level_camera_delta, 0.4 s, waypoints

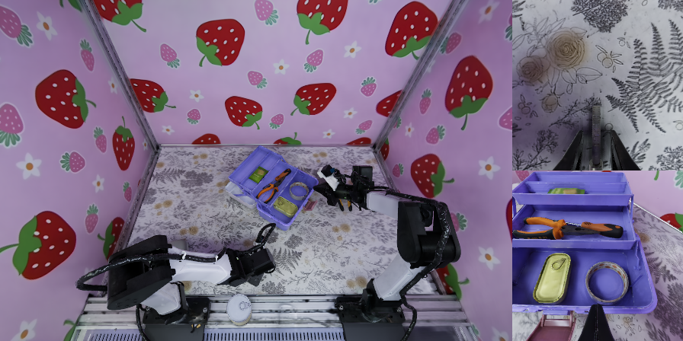R 236 760 527, -72 50 49, 56 0 83, 0. L -13 863 259, 19 91 36, 88 0 -47, 27. Camera 877, 0 78 63, 100 0 0

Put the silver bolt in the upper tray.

L500501500500502500489
